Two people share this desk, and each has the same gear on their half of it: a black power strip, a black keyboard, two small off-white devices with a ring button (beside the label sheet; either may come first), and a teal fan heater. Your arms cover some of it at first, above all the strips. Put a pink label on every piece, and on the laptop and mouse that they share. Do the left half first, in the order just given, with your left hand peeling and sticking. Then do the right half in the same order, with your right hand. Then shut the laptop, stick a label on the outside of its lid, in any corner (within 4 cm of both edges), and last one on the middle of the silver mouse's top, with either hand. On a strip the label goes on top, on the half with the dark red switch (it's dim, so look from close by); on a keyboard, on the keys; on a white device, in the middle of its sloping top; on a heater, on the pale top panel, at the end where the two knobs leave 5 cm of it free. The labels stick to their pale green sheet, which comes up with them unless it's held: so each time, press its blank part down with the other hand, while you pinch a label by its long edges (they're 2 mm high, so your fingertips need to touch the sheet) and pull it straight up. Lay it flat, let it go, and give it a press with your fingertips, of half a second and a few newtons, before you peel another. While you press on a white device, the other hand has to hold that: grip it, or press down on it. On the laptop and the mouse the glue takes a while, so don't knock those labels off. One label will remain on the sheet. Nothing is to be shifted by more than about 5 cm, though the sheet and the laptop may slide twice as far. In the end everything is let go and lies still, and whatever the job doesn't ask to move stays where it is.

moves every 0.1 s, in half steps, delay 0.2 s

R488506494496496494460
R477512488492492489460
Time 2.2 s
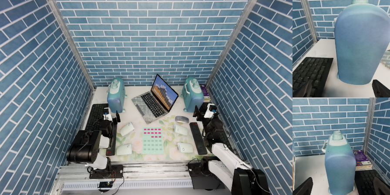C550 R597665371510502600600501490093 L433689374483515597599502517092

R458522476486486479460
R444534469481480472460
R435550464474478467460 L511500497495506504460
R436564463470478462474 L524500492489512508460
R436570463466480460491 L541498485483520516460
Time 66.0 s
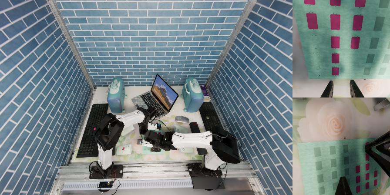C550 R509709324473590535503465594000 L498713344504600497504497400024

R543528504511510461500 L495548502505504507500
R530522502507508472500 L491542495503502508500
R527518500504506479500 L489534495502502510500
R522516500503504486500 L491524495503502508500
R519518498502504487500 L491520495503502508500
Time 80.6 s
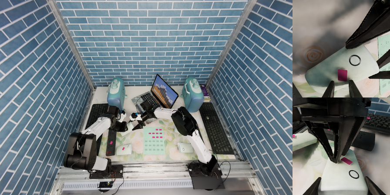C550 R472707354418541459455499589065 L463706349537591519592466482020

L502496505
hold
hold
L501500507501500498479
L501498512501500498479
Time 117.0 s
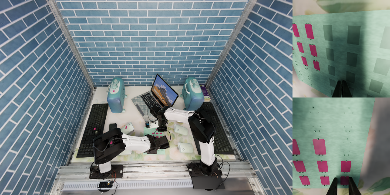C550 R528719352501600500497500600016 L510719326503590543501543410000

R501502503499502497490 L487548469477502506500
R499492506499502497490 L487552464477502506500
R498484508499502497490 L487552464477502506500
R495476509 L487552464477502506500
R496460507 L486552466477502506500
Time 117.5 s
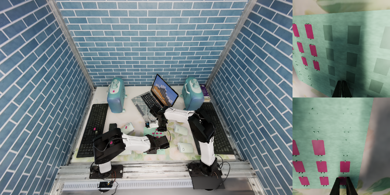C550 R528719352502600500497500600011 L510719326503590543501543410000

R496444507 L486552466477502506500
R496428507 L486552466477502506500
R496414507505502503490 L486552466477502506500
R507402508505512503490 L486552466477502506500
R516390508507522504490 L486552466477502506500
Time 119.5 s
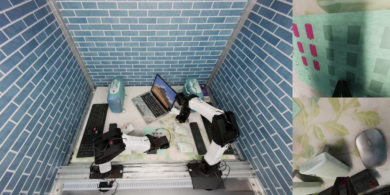C550 R566700359502600495562502579011 L510719326503590543501543410000

R574480475511544501490 L496514491493500501500
R572482474513544502490 L497514492493500501500
R572486474513544500490 L497514492493500501500
R565490479513540500490 L497514492493500501500
R555492485513536500490 L496514491492500503500
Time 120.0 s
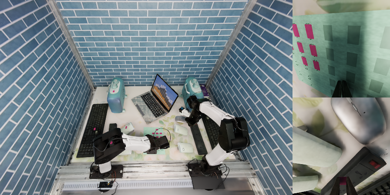C550 R582702353501600494580502560011 L510719326503590543501543410000

R542492492512530499490 L497514492493500501500
R531494496512526499490 L497514492493500501500
R524492501513522500490 L497514492493500501500
R520492501513520500490 L497514492493500501500
R516488504513518497490 L497514492493500501500
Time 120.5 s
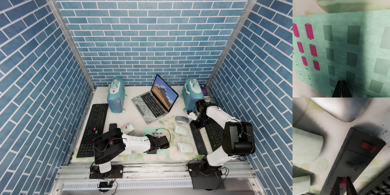C550 R592707348500600494591502542011 L510719326503590543501543410000

R512482508513514497490 L497514489493500501500
R509484509513512497490 L498514490493500501500
R510486507513514497490 L496514491493500501500
R508490506510514498490 L496514491492500503500
R507488508510514498490 L496514491493500501500
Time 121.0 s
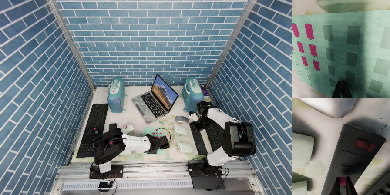C550 R593710347500600495593502536011 L510719326503590543501543410000

R506484510510510498490 L497514492493500501500
R505482507510508498490 L497514492493500501500
R506480505508508497490 L496514491492500503500
R504478505508506497490 L496514491492500503500
R505478507508506497490 L497514492493500501500
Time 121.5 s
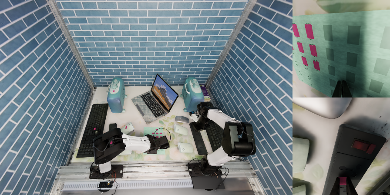C550 R594712348500600496594501533011 L510719326503590543501543410000

R506478505508506497490 L500514491493500501500
R504478505507504499490 L498514490493500501500
R504482505505504498490 L497514492493500501500
R504488502 L497514492493500501500
R502494501 L497514492493500501500
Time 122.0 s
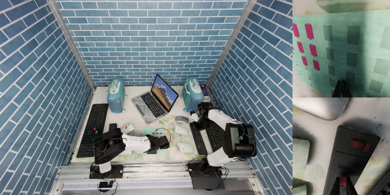C550 R594710348500600499595500531011 L510719326503590543501543410000

R501496503 L497514492493500501500
R502496505 L496514491493500501500
R502496505 L496514491492500503500
R502498505 L497514492493500501500
L497514492493500501500
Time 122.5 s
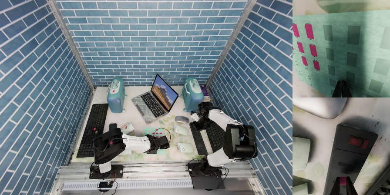C550 R594709348500600499595500530011 L510719326503590543501543410000

L498514490493500501500
L496514491492500503500
L496514491493500501500
R499512497 L497514492493500501500
R500520496 L498514490493500501500
R500528496 L497514492493500501500
R499536493 L496514491492500503500
R500536491 L496514491492500503500
R500534491 L497514492493500501500
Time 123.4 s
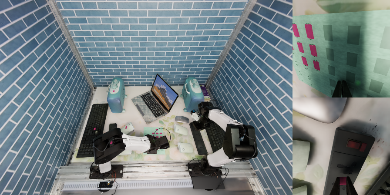C550 R594710349500600501595500530011 L510719326503590543501543410000

R501526494 L497514492493500501500
R501520494 L497514492493500501500
R500516491 L498514490493500501500
R501514489 L498514490493500501500
R499512488 L497514492493500501500
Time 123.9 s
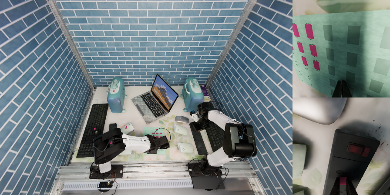C550 R594712349500600501595499530011 L510719326503590543501543410000

R501510489 L497514492493500501500
R501508489496500500514 L496514491493500501500
R500508491496500500510 L496514491493500501500
R500508491497500501508 L496514491493500501500
R500508491 L496514491492500503500
R500508491 L496514491492500503500
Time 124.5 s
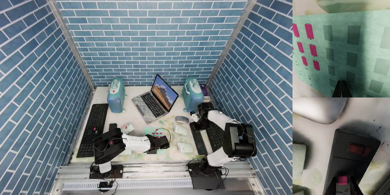C550 R594712349500600501595499530021 L510719326503590543501543410000

R500508491 L497514492493500501500
R501506494 L497514492493500501500
R501494498 L498514490493500501500
R502482501 L497514492493500501500
R501482503 L497514492493500501500
R501482503 L497514492493500501500
R500482509 L497514492493500501500
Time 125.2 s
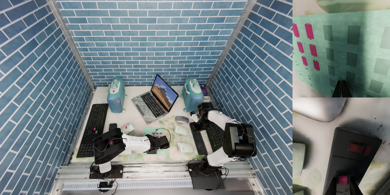C550 R594713348500600499596500529021 L510719326503590543501543410000

R501484512 L496514491492500503500
R500484513 L496514491493500501500
R500484513 L498514490493500501500
R501486512 L498514490493500501500
R499492506 L496514491492500503500
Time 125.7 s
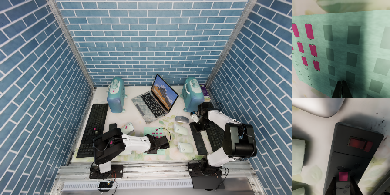C550 R594712348500600498596500529021 L510719326503590543501543410000

R499496502 L497514492493500501500
L497514492493500501500
L497514492493500501500
L497514492493500501500
L497514492493500501500
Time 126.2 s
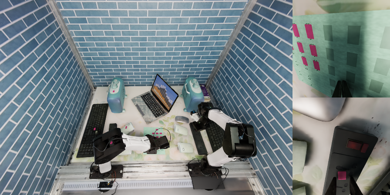C550 R594711348500600499596500530021 L510719326503590543501543410000

R497498501500498500479 L497514492493500501500
R496498498501498498479 L496514491492500503500
R498502499501500498493 L498514490493500501500
R499510497 L498514490493500501500
R497516496 L497514492493500501500
R498520495 L497514492493500501500
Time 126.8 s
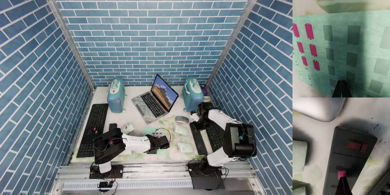C550 R594711349500600499595500530000 L510719326503590543501543410000

R497526487 L496514491493500501500
R497530485 L496514491492500503500
R497526485 L496514491492500503500
R497522489 L497514492493500501500
R497520485 L498514490493500501500
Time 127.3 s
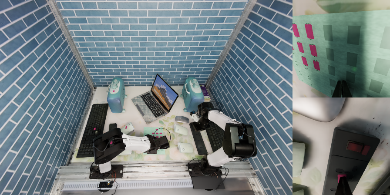C550 R594712348501600500595499530000 L510719326503590543501543410000

R497520485 L497514492493500501500
R497520485 L497514492493500501500
R497520485 L497514492493500501500
R497520485 L497514492493500501500
R498520486493500501500 L497514492493500501500
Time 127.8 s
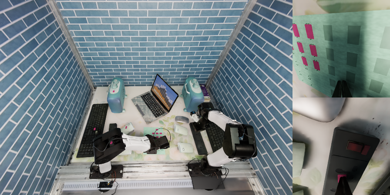C550 R594712348501600502595499530000 L510719326503590543501543410000

R498520486493500501500 L496514491492500503500
R498520486493500501500 L496514491492500503500
R498520486493500501500 L498514490493500501500
R498520486493500501500 L498514490493500501500
R498520486493500501500 L498514490493500501500
R498520486493500501500 L497514492493500501500
R499506493496500500500 L497514492493500501500
R500494500500500500500 L497514492493500501500
R500484500 L497514492493500501500
R499476502 L497514492493500501500
R500462504 L496514491492500503500
R500446504 L496514491492500503500
R486434502503490499500 L497514492493500501500
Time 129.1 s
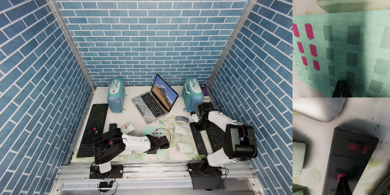C550 R594712348501600502595499530000 L510719326503590543501543410000

R471430494503480499500 L497514492493500501500
R449440481500472500500 L497514492493500501500
R438448472498466499500 L497514492493500501500
R430458471498466499500 L497514492493500501500
R427460471498466499500 L497514492493500501500
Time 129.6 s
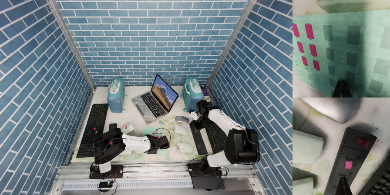C550 R589702348501600503592498539000 L510719326503590543501543410000

R426462473500468500525 L496514491492500503500
R428462474500468500525 L497514489492500503500
R426466478502470501518 L498514490493500501500
R424468481502470501500 L498514490493500501500
R422474489502472501500 L497514492493500501500
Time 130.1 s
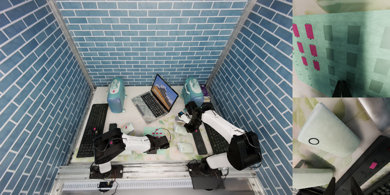C550 R572697341501600501577499564024 L510719326503590543501543410000

R421478496500472500500 L497514492493500501500
R419488505498472499500 L497514492493500501500
R418496510498472499500 L497514492493500501500
R421502518500470500500 L497514492493500501500
R420504524502468501500 L496514491492500503500
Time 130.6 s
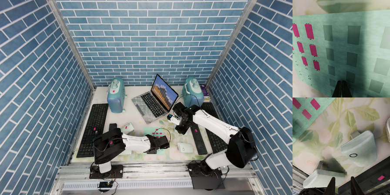C550 R557695339500600501561499579024 L510719326503590543501543410000

R419508535502466501500 L496514491492500503500
R418512541504466502500 L497514492493500501500
R419514544504464502500 L498514490493500501500
R422516543504462502500 L498514490493500501500
R422520543501462503500 L497514492493500501500
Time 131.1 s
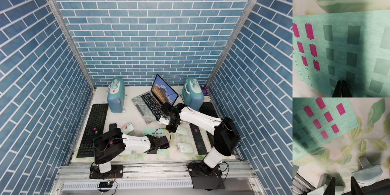C550 R540699343502600500542499591024 L510719326503590543501543410000

R423526541501460503500 L497514492493500501500
R427536537501460503500 L497514492493500501500
R433544531501460503500 L497514492493500501500
R453530521501470503500 L496514491492500503500
R464532517501474503500 L496514491492500503500
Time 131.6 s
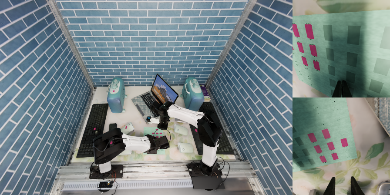C550 R527706350503600500520499598024 L510719326503590543501543410000

R471532517501476503500 L497514492493500501500
R474526516502480505500 L497514492493500501500
R478530511501482503500 L498514490493500501500
R483526507500482504500 L498514490493500501500
R487522504499486502500 L497514492493500501500
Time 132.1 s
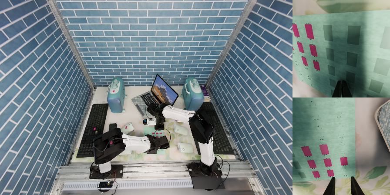C550 R524713352502600501507499600024 L510719326503590543501543410000

R492528498497490501500 L497514492493500501500
R496530495497494501500 L497514492493500501500
R496530494 L496514491492500503500
R496528495 L496514491492500503500
R495528497 L497514492493500501500
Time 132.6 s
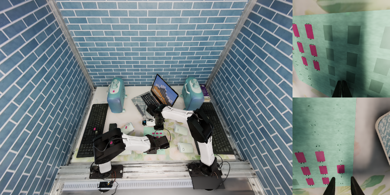C550 R523716353501600502502498600024 L510719326503590543501543410000

R496530495 L500514491493500501500
R496528494 L498514490493500501500
R496524494 L497514492493500501500
R496516494 L497514492493500501500
R496514494 L497514492493500501500
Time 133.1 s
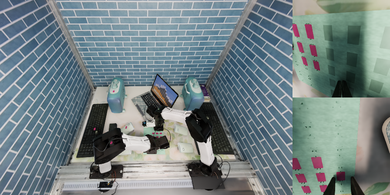C550 R523719353501600503502497600024 L510719326503590543501543410000

R497512492 L497514492493500501500
R499512493495498497500 L496514491492500503500
R499510493 L496514491492500503500
R499510493 L497514492493500501500
R499508493 L497514492493500501500
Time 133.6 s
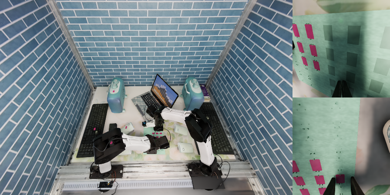C550 R522719354500600503502497600024 L510719326503590543501543410000

R499508493 L497514492493500501500
R499508493 L498514490493500501500
R499508493 L498514490493500501500
R499508493 L497514492493500501500
R499508493 L497514492493500501500
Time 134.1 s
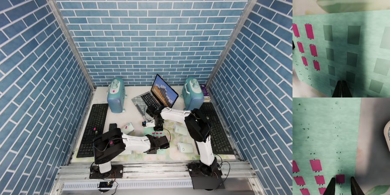C550 R522719354501600502501498600024 L510719326503590543501543410000

R499508493 L496514491493500501500
R499508493 L496514491492500503500
R499508493 L496514491492500503500
R499508493497500501494 L496520487490500502500
R499508493497500501494 L498526483488502501500
R500510496497500501490 L495532479486502502500
R501510498498500499494 L492536476483502502500
R501508498500500500483 L491540473482502504500
R503510499500500500486 L490544470479502505500
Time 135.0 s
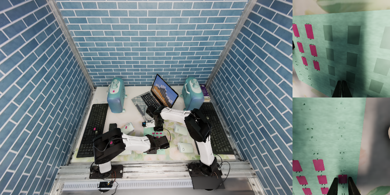C550 R522719353501600501501499600013 L510719326503590543501543410000

R502500505500500500490 L488548467478502504500
R499492511500500500490 L486552466477502506500
R498484513500500500490 L487552464477502506500
R494476515 L486552466477502506500
R495460513 L486552466477502506500
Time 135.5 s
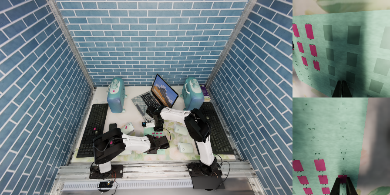C550 R522719352502600499500501600011 L510719326503590543501543410000

R495444513 L486552466477502506500
R498426513504502505490 L486552466477502506500
R498414513506502505490 L486552466477502506500
R506400510506512505490 L486552466477502506500
R512388508509520505490 L486552466477502506500
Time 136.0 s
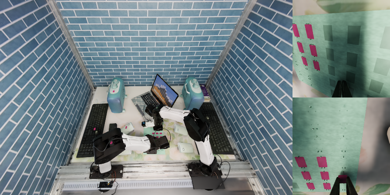C550 R522716353503600497500503600011 L510719326503590543501543410000

R529380504511530505490 L490542472479502505500
R546376501512538508490 L492534480485502503500
R569390497511542505490 L496524487490500502500
R585410492509544505490 L497514492493500501500
R599436488508546502490 L497514492493500501500
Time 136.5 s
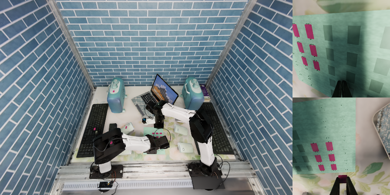C550 R525703351502600498512502599011 L510719326503590543501543410000

R598450485508546502490 L497514492493500501500
R594452488510544503490 L497514492493500501500
R590452492512544504490 L497514492493500501500
R589452494513544505490 L497514492493500501500
R590456492513544505490 L497514492493500501500
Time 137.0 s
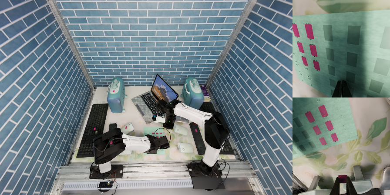C550 R541700347504600495534503594011 L510719326503590543501543410000

R590458492513544505490 L497514492493500501500
R588460491513542505490 L497514492493500501500
R588462491512542504490 L498514490493500501500
R589466489513542502490 L498514490493500501500
R592470491511540501490 L497514492493500501500
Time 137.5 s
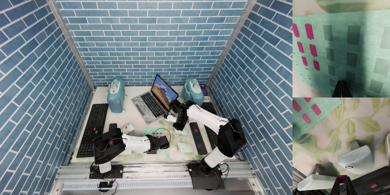C550 R557697344502600496556502583011 L510719326503590543501543410000

R593474494511540501490 L497514492493500501500
R593476498511540501490 L497514492493500501500
R591480502511538501490 L497514492493500501500
R589484505510538498490 L497514492493500501500
R590488508510536498490 L497514492493500501500
